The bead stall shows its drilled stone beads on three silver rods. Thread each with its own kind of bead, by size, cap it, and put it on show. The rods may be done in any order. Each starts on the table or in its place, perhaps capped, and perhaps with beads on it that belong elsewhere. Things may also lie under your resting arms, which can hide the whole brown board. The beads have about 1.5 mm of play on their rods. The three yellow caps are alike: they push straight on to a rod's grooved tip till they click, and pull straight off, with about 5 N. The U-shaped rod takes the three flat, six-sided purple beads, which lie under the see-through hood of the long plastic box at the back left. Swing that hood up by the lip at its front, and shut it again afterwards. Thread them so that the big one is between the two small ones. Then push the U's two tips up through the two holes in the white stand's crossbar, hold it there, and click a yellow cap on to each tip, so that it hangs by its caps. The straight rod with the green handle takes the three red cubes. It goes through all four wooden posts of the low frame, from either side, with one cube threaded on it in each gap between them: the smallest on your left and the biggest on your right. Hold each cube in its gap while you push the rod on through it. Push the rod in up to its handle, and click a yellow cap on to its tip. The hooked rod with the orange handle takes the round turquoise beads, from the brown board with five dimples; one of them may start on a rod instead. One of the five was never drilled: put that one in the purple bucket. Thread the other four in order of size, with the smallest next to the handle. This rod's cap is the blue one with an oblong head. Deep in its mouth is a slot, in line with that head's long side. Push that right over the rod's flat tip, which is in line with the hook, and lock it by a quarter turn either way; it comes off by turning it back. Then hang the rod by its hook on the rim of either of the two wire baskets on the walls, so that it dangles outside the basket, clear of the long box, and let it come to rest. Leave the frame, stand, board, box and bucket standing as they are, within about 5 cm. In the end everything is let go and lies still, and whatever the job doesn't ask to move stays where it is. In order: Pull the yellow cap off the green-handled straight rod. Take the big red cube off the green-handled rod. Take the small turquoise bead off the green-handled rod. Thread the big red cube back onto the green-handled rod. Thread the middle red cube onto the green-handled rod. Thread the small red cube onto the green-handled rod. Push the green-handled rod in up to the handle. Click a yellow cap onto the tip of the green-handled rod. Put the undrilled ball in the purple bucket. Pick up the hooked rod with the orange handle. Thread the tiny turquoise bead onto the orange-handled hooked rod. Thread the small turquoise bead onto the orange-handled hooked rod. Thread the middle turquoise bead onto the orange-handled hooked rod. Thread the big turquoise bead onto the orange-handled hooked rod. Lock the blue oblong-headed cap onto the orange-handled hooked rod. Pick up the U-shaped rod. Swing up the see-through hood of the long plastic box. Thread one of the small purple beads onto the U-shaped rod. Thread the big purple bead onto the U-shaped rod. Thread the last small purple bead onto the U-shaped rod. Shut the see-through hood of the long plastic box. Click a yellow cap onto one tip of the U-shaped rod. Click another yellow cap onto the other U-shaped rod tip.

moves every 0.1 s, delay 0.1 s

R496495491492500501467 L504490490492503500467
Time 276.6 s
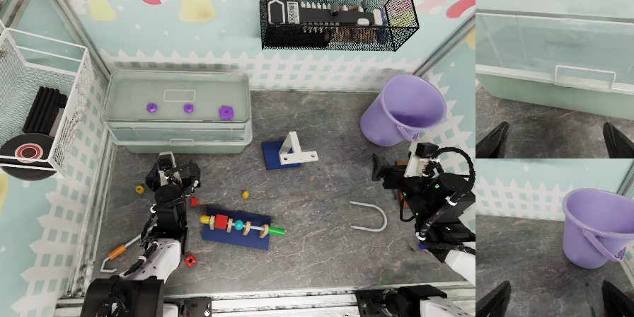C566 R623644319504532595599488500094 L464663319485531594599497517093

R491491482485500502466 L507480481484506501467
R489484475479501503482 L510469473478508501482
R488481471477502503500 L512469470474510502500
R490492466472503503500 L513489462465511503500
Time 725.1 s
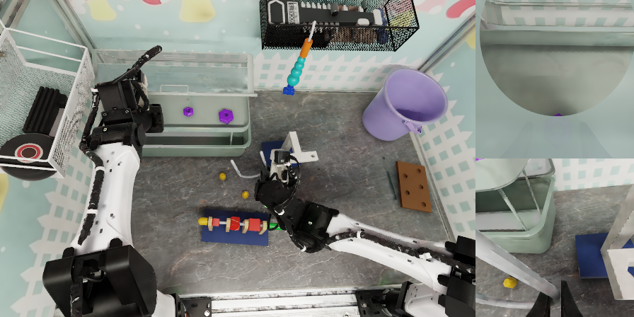C566 R532659313482548586598514513009 L450640348498568573600500503044

hold
L500500500500500500460
L500500500500500500460
L500500500500500500475
L500499500500500500475
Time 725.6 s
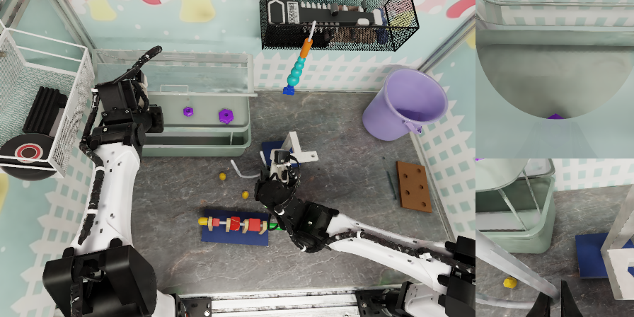C566 R532659313482548586598514513009 L450641348498568573600500503026

L500499500500500500475
L499496496
L499491493
L499484487
L500477482
L501469477
L501462474
L505460469
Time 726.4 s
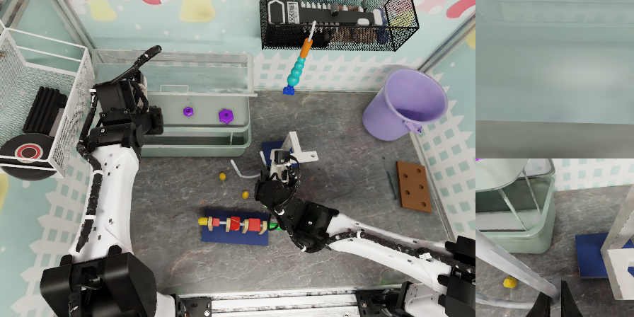C566 R532659313482548586598514513009 L450639345498569572600499503026

L509460464502501499490
L522468467501501498490
L535478472500502497490
L543489478498502496490
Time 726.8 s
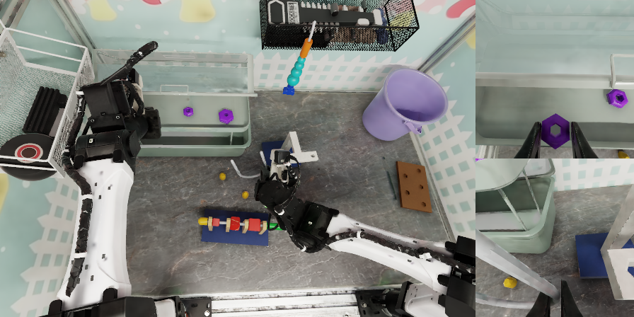C566 R532659313482548586598514513009 L453629337499567574600499502026

L543494478497501495490
L538492476498499494490
L535487475499498494490
L534484473500498494490
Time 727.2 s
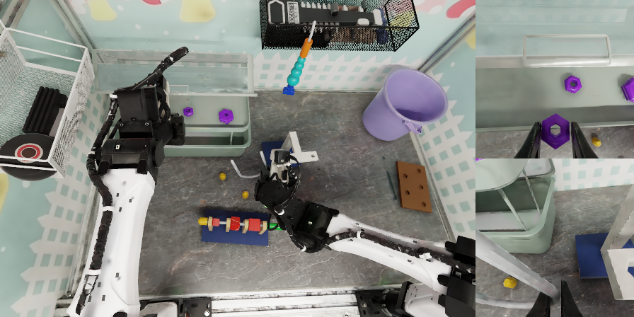C566 R532659313482548586598514513009 L469629333507570571600494497026

L534485472500499493490
L533488471499499493490
L532490469498499492490
L531491468498500492490
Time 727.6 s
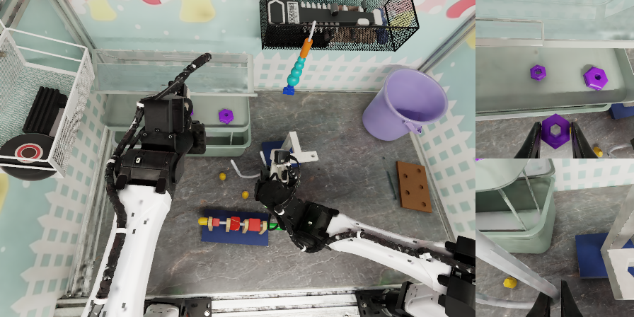C566 R532659313482548586598514513009 L483627326513569571599488493026

L530492466498500492490
L527494464498500490490
L525496463498501489490
L522498464497501488490
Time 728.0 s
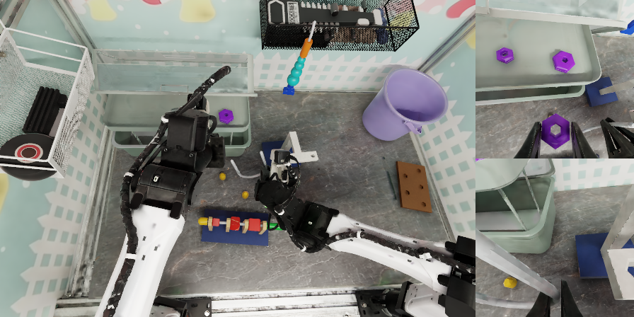C566 R532659313482548586598514513009 L494627317521570569597480490026

L516496474498501490490
L510501480499502490490
L505506483499502490490
L504509484499503489490
